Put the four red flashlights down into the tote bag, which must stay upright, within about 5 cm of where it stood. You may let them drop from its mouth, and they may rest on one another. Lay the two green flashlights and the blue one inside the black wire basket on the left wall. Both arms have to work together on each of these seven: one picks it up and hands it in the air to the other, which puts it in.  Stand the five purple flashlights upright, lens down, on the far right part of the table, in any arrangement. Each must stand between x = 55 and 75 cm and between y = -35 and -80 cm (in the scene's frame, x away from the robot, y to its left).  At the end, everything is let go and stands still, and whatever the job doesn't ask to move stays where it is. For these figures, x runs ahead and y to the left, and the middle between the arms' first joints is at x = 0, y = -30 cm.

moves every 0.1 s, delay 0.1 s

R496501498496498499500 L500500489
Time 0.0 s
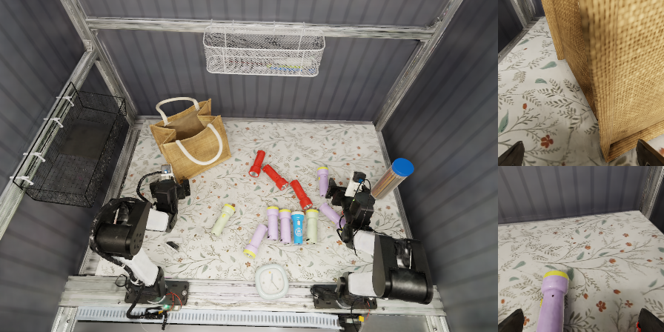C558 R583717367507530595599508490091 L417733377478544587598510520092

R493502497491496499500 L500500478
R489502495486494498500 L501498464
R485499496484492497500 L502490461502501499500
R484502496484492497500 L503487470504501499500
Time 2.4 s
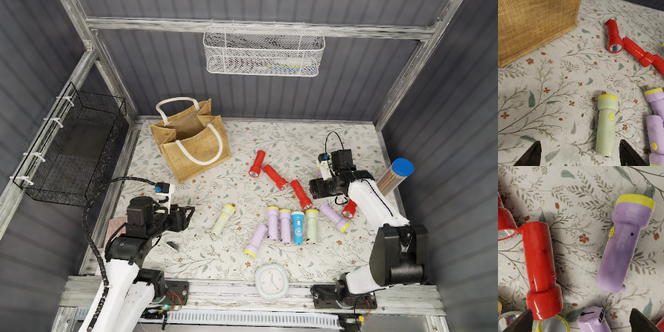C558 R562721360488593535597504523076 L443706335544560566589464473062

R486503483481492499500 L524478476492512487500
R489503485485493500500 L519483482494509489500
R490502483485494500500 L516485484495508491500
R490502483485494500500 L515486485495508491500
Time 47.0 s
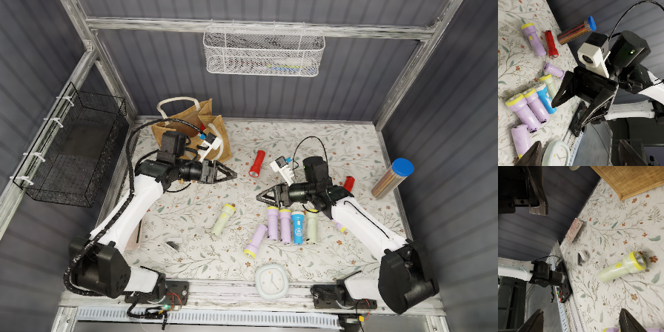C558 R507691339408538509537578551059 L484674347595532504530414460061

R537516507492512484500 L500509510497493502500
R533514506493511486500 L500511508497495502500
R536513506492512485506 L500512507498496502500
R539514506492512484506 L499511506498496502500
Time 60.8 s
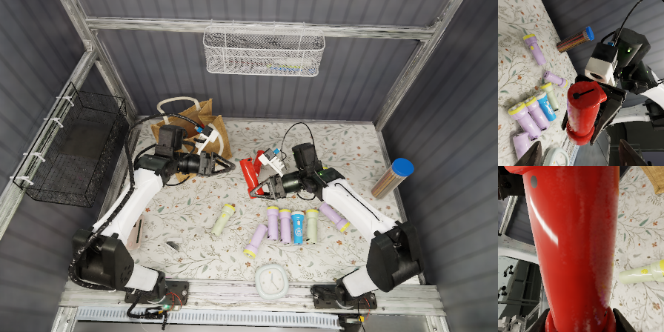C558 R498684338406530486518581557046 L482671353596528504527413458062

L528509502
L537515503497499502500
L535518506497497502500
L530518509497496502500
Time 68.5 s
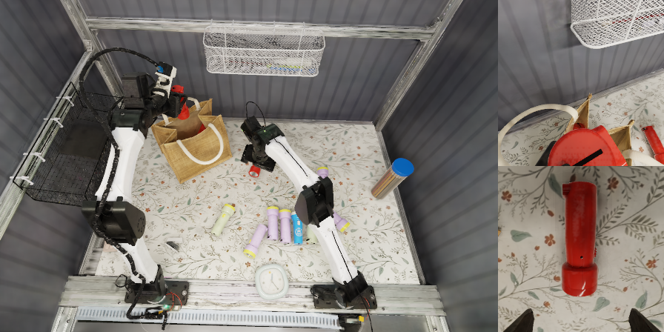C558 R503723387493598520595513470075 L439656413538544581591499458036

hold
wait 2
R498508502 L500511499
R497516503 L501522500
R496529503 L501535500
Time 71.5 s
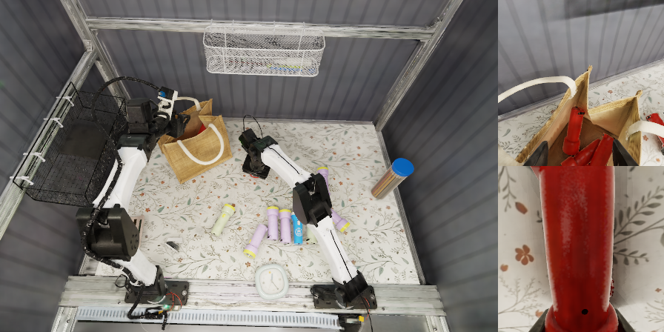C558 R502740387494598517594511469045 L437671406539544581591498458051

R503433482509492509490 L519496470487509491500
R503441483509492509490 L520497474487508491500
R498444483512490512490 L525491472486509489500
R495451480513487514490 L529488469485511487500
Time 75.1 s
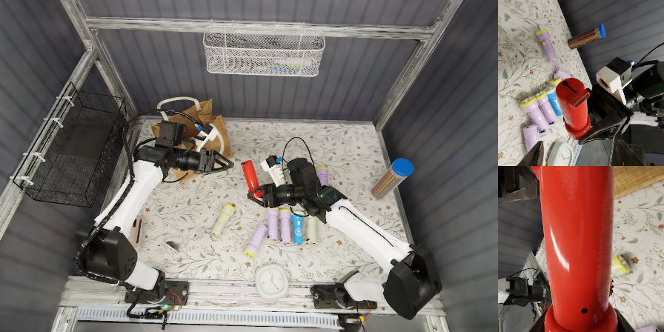C558 R498691339417552522555568549045 L481673355593536505535415462058

R500479498509497506490 L504498494498503498500
R500479498508497506490 L503498494498503498500
R499482498507498505490 L503498494498503498500
R499489499505498503490 L502499496498502499500
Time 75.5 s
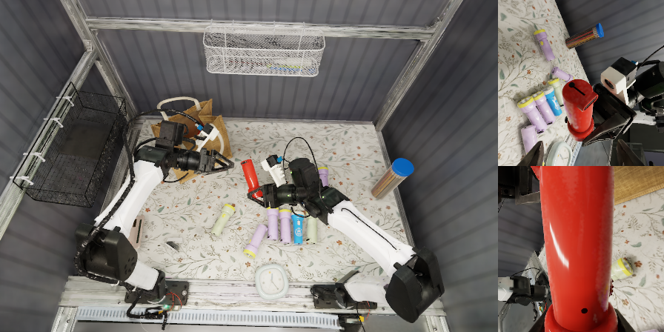C558 R498687339415548523552567553045 L481672354594535503534414462058

R499497501 L501500497
hold
R500503500
R500503501
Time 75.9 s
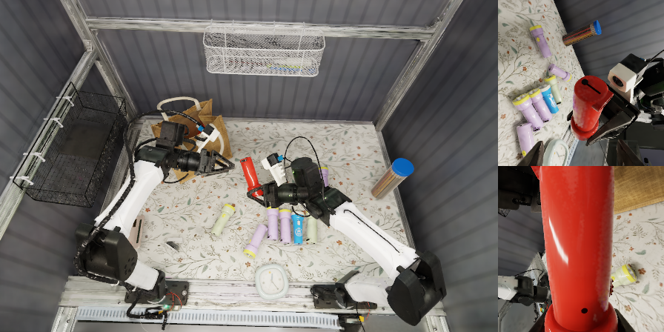C558 R497685338414545523550566557045 L481672353594534501532413463058

R500503501
R500503501
R500503501 L500499502
R500503501 L500499502
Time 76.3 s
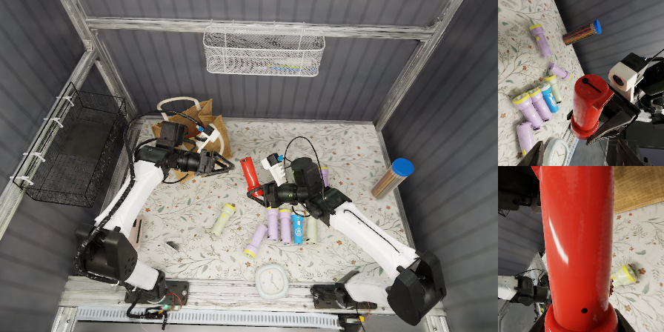C558 R497685338414545523550566557045 L481672353594534501532413463058

R500503500
R500503500
R500503501 L500502501
R500502501 L500502501
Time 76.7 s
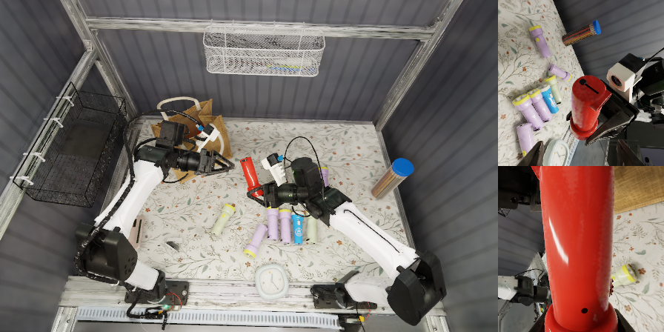C558 R497685338414545523550566557045 L481672353594534501532413462058

R500502500 L500502501
hold
L500502501
hold
L509504502501499500500
L518506502501498500500
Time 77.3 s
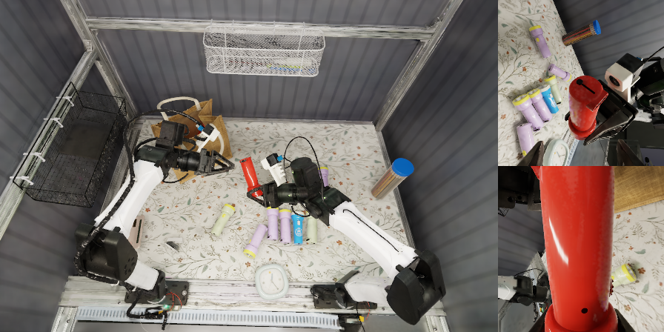C558 R497685339414546523550566556045 L482671353594534501532413462058

L529510503502497500500
L534511505503494500500
L531506508504493499500
L526500510505492499500
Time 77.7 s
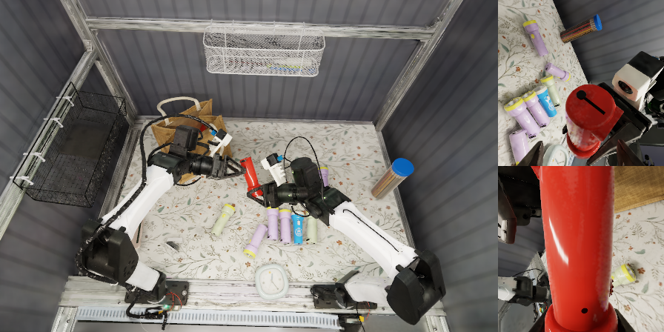C558 R497686339414546523550566556045 L493677351594535499532413462058

L518495511505493499500
L513495510504493499500
L506499508502494499487
L502501507501495500487
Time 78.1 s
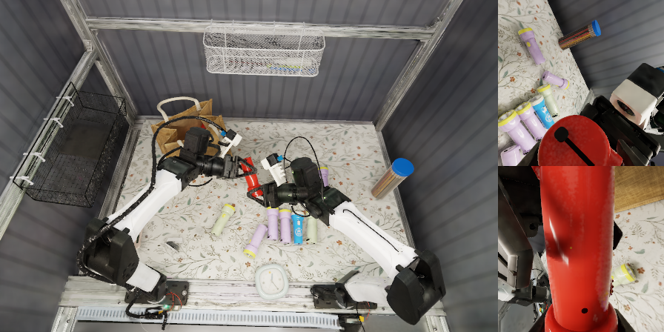C558 R497686339414546523550566556045 L498676352594533503532414459055

L499502505501496500492
L499501504501496501500
L499502503500497501500
L499502503500497500500
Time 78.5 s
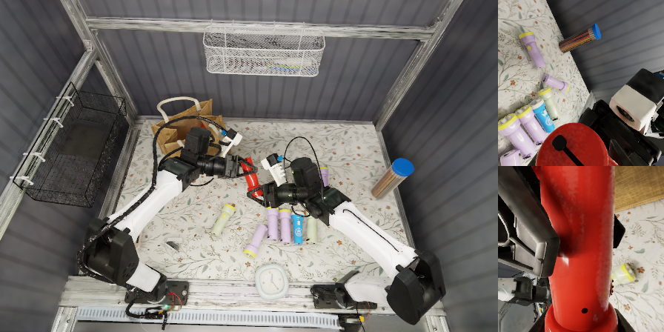C558 R497686339414546523550566556045 L499676353594533505532414459045

L499502502500498500460
L499501501500498500460
L499497500500499500465
L499497500500499500464
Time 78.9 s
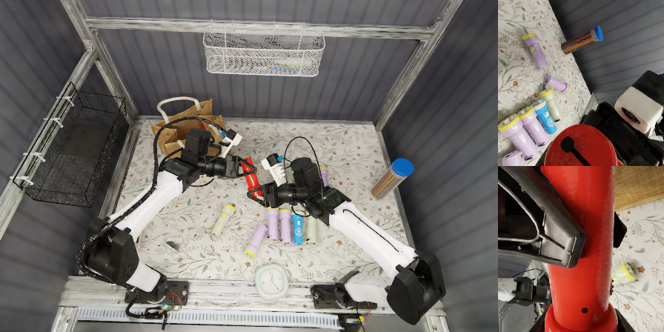C558 R497686339414546523551566555045 L499677354594533506533415460036

L499497500501499500464
R500499500501500500520 L499497500
R500499500501500500520 L499497500
R500499501501500500518 L499497500
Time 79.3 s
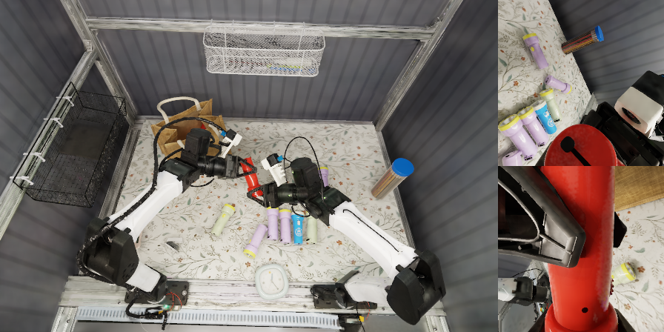C558 R497686339414546523551566555055 L499677354594534507534414461036

L500497499
L500497498
L500498498
R509495499 L498497498
R517491497499501499500 L495497498
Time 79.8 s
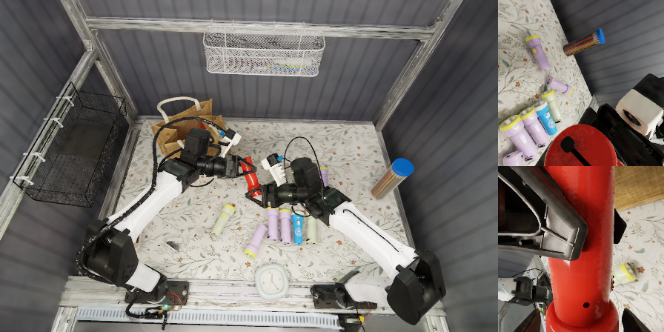C558 R497686339414546523550566556064 L499677354594534508535415461036

R521492495497504497500 L486493500502501501490
R521495493494506494500 L478489501503500502490
R511504495491508490500 L469482506505498505490
R504510499490512488500 L464474509509497506490
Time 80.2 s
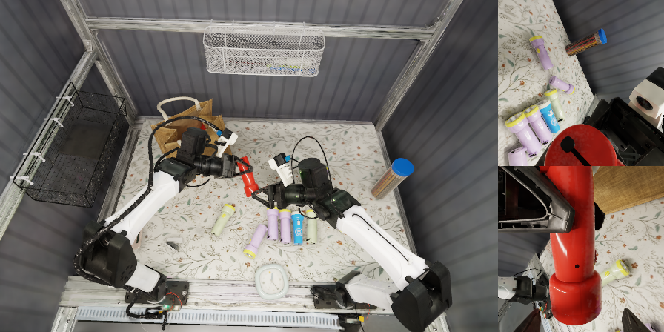C558 R503683337416548526554565554064 L495676355593536510537416461036

R500512502490512488500 L469474508510498506490
R497517502489513488500 L468477508510497508490
R496520505488515487500 L467480510509496510490
R495520505488515487500 L464481513509495511490
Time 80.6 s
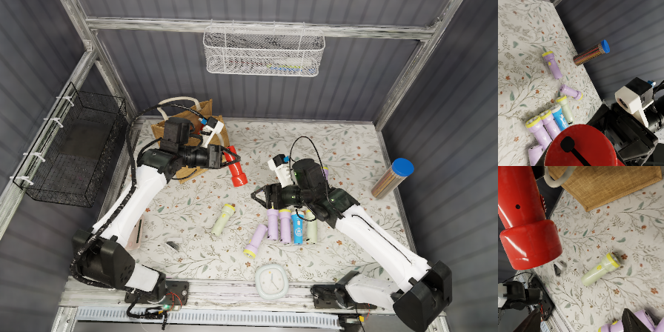C558 R502685337424558531565562544064 L485667359590538518542422454036

R495520506488516486508 L462481515510494512490
R496519507489517486508 L462485516509494513490
R496519506489517486505 L463489517507494513490
R497520505489517486505 L463492520507493513490
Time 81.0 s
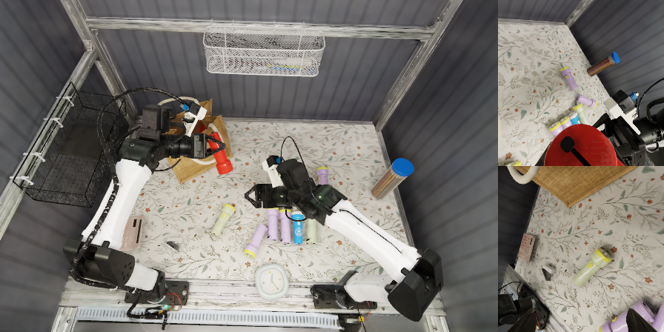C558 R499689338435568534576557531071 L474656364585542531553434447036

R498521505489517486505 L463495522506493514490
R498520504489517486500 L465496521506493513490
R498521503489517485500 L467499527507493513490
R498522503488518484500 L468502532508492514490
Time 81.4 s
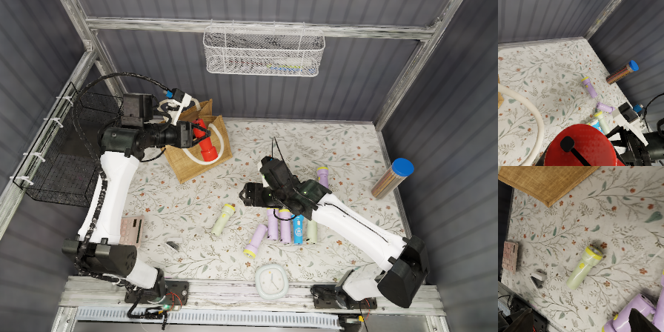C558 R496693339448578535585550516075 L463650370577547543563446445036

R500520502490516486500 L473506532507493512490
R501522501489517485500 L475510538508493512490
R502522500489517485500 L476512543509492512490
R500520500490516485500 L478510545510492512490
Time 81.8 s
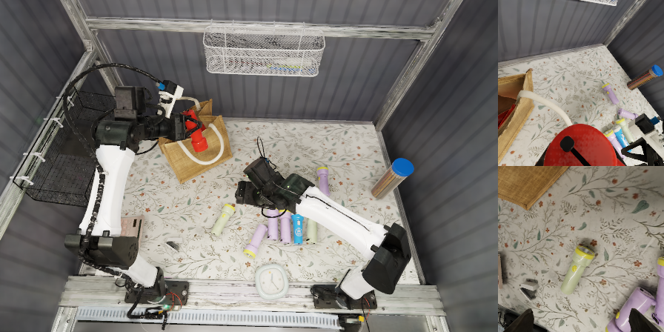C558 R493697341461586534591541501075 L456650379569550552572458445036

R501522500490516484500 L477508550512492513490
R503523499489517483500 L476506552514491513490
R503522499490516484500 L477505550514492512490
R504523497489516483500 L476506552514491513490
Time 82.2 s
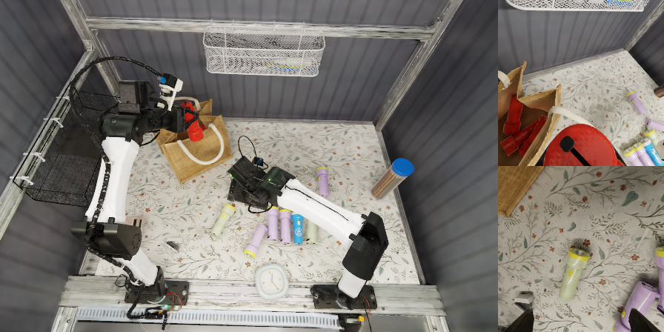C558 R490700342474591531594532486075 L452653390560552562580471447036

R505523496489517482500 L475505553515491513490
R505522496490516482500 L476503552515491513490
R503526495489517481500 L475503552515491513490
R503530495488517479500 L474502552515491513490
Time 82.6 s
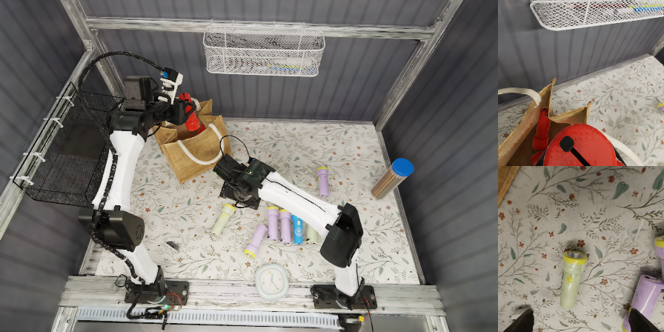C558 R486705344488596525593519470075 L447656404548549572586487451036

R496535496489515481500 L479500541512493510490
R496538495491512483500 L484499528509495507490
R500536493492509485500 L489497517506497504490
R504527493494507487500 L491496512505498503490
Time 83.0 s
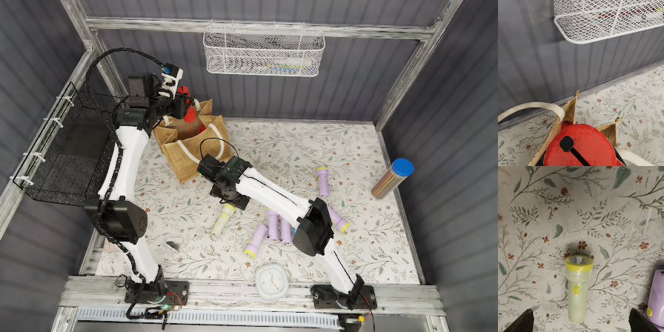C558 R479712346498598519591510460075 L444657412542547578589495454036

R504521495496505489500 L492498511504498502490
R504520495497504490500 L492499510503498502490
R504520495497503491500 L493500509502498502490
R504521495497503491500 L496502507
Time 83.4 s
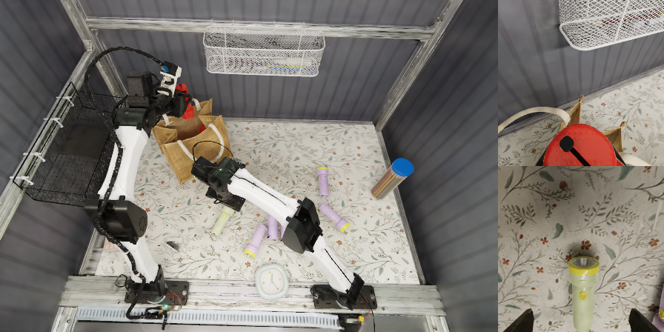C558 R476716346500598517590507457075 L443655414541545580590498455036

R505520495497503491500 L499502504
R505519496497502491500
R506519495497502491500
R506519495497502491500
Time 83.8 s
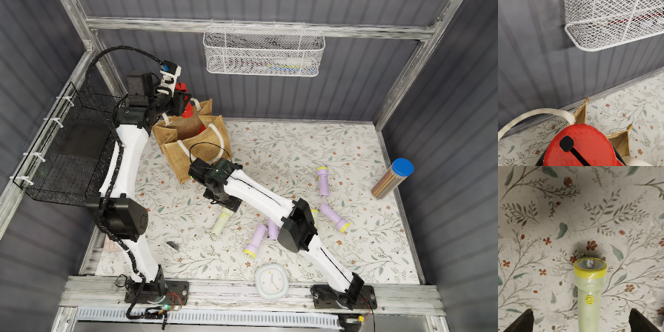C558 R474719347501599517590507457075 L442656415539545580590500456036

R508518494497502491500
R509516494497502491500
R511515493497502491500
R511513493498502491500
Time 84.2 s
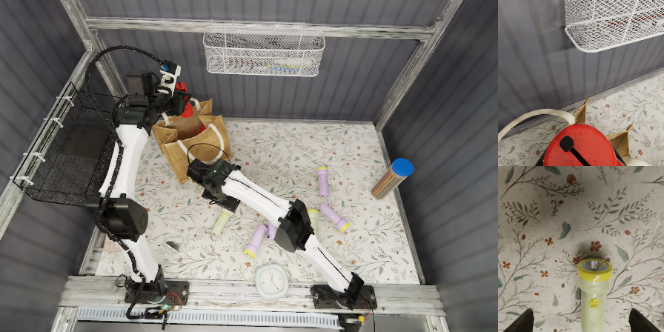C558 R473720347501599517590507457075 L442656415539544581590500456036

R512513493497502491500
R512513493497502491500
R512513494497502492500
R511513494498502492500
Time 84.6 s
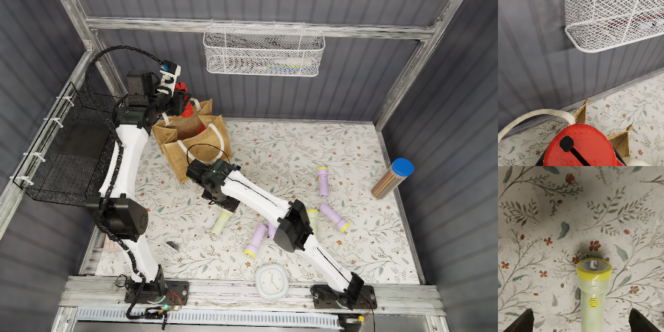C558 R473721347503599516590505456075 L442656415539544581590500456036

R509509495498501494500
R507506496499501496500
R504504498
R502502500
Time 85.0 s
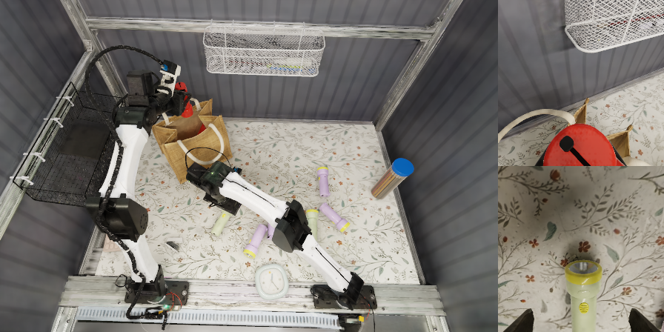C558 R475724345508599515589499455075 L442656415539544581590500456036

R500498501
R499498501
R499498501
R499498501
R499498501
R498498501
R497496502
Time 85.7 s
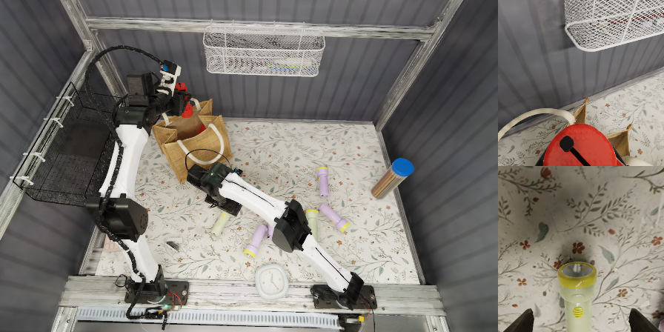C558 R476725345510599514589497455075 L442656415539545580590499456036

R497496502
R498496502
R498505502 L500510500
R498514502 L500521500
R500524502500499501500 L500535500
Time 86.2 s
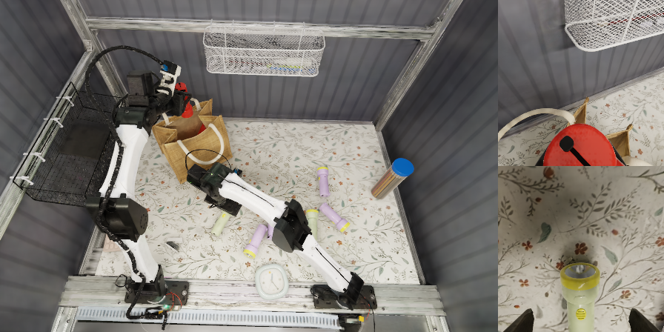C558 R476727345510599514589497455075 L442658415539545580590499456036

R497526503501499503500 L500538497
R495516505502499505500 L500516496506500499490
R492511506503498506500 L500502497510500499490
R491508506503498506500 L500496499512500500490
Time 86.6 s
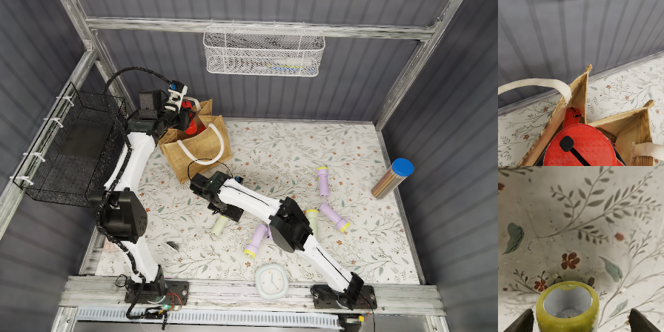C558 R477739344513598512589494455075 L442678415539552576590496457036

R493506505503498505500 L501496498511501500490
R495505504502499504500 L500498498509501500490
R496499504502499503476 L500492498508501499490
R497497503501499503476 L501486497507501499490
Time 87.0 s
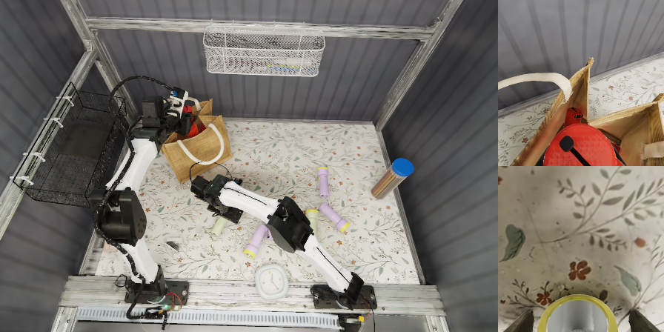C558 R476742345510599514589497455070 L442683415539550578590497456036

R499497502501499502487 L501482497507501499490
R501496501 L501482496506501499490
R501496500 L501484495505501500490
R501496501 L501485494505501500490
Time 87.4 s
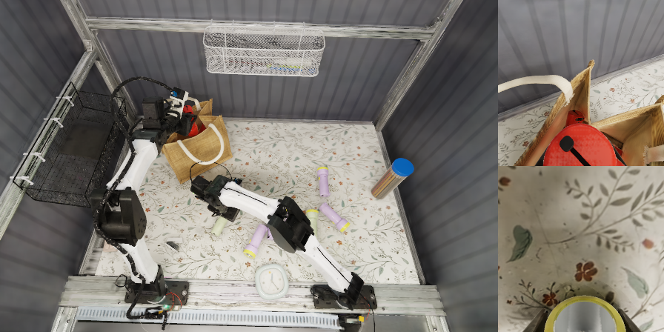C558 R475743345509599515589499455052 L442682416539548579590498456036

R501496500500499500460 L500486495504501500516
R501496500500499500460 L501491497503500499516
R501496500500499500460 L500497499501500500515
R501496500500500500460 L500505500
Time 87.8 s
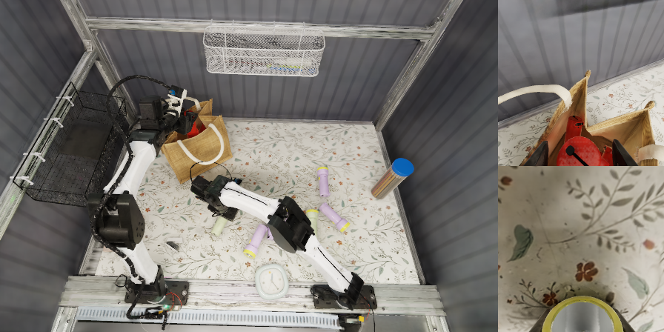C558 R475743345508599515590499456045 L442677415540543581590500456050

R501496500500500500460 L499509500
R501497500 L500510499497500500500
R501489500 L497504492497500500500
R501481499 L494497484497500499500
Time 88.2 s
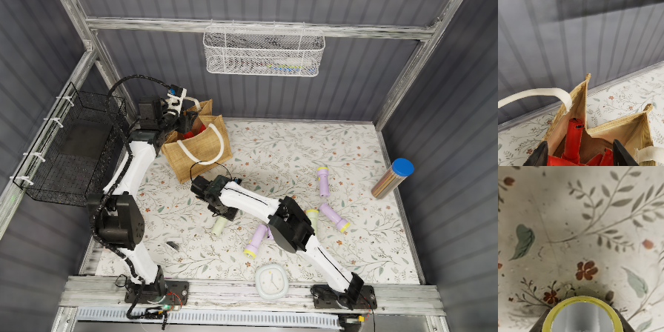C558 R475742345508599515590499456045 L442677415540542581590500456051

R501468499500500501490 L493487474496499498500
R500455500501499503490 L493476466497499497500
R500460500500499503490 L496478471497500497500
R505459501501498507490 L504486467493500493500
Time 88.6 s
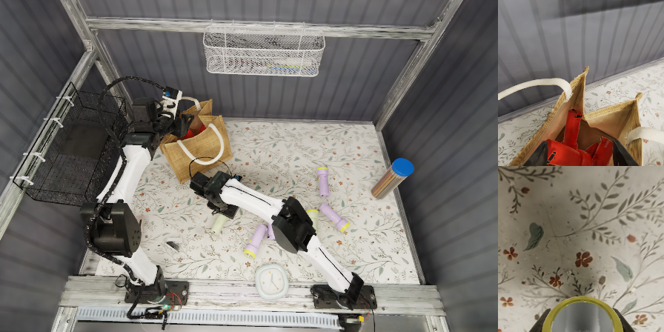C558 R475734345507598516590500457045 L440672408540543581590499456051

R510462503500496510490 L510497464488499489500
R516464505500494515490 L517503458484498485500
R513464511502492521490 L522502456483498482500
R503477511502493518490 L520501467486499486500
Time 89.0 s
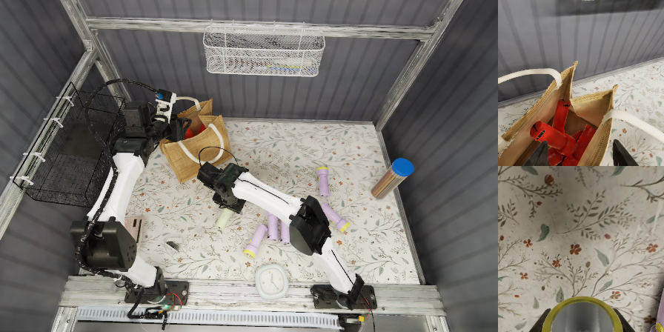C558 R482721345498599517591508460045 L441668397542545578590488459051

R497479512503492520490 L522502467486499485507
R494480513504491522490 L523504466484498484507
R495487508502491518490 L520506470486499487500
R496477512503491521490 L521501467486499486500
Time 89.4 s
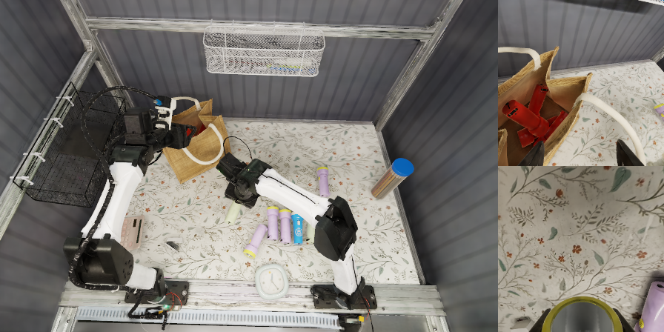C558 R488713347482597518591523465045 L446667387548548574588471462057

R493470516505490524490 L522500465485498484500
R494478511504491520490 L519503470486498487500
R489474513504491521490 L521502467486499486500
R483471515504490524490 L522502465484498485500
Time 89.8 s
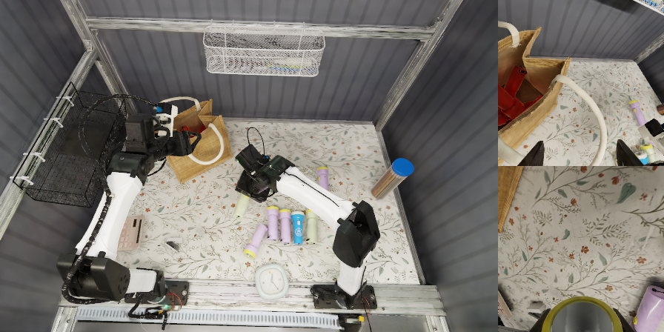C558 R492706350466592521587539471045 L451665378553549570584457467057

R482478512503491520490 L518505470486498487500
R480475515504490522490 L520503467485498486500
R474470516505489524490 L521503465484498485500
R475474513504490521490 L518505471486499487500
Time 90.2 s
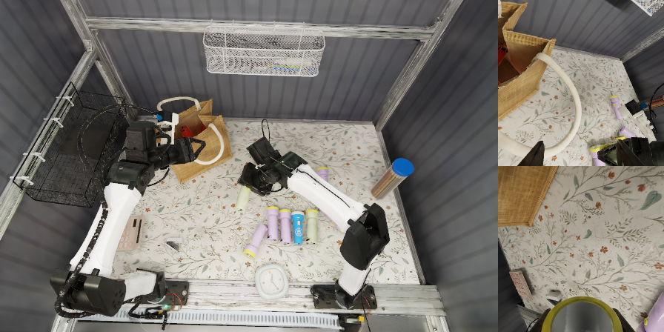C558 R491699353451585520582553477045 L456664368558549565578443474057

R474469515505490522490 L519506469486498486500
R471464516505489525490 L520509467485498485500
R473466515505490522490 L518509472486498488500
R473463518506491523490 L517507474488498488500
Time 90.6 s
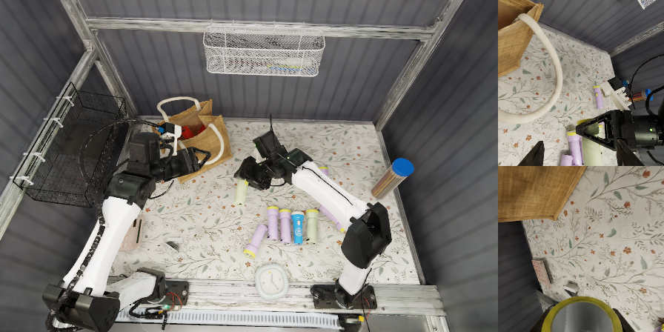C558 R488694356437576518574565483045 L462666357564549560570431482057

R472464517506491522490 L515508478489497489500
R473467517506491521490 L515512478489498489500
R475472516506492519490 L513508482491498491500
R477478515505493516490 L510504488493497492500
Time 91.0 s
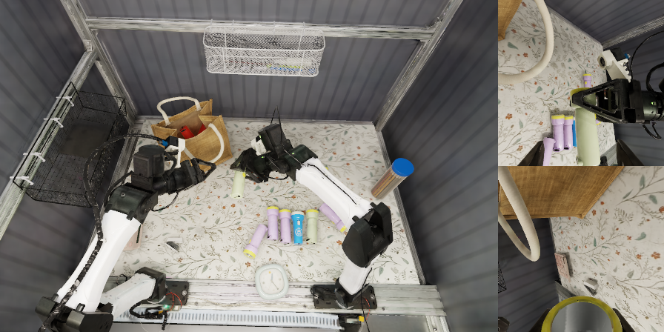C558 R484686359426564517564576489045 L466669349568548555562422491057

R479483514504493514490 L509503491494498493500
R480486514503494513490 L507504493495498495500
R481487514503495512490 L506504494496498496500
R482488514503495511490 L506503494497498496500
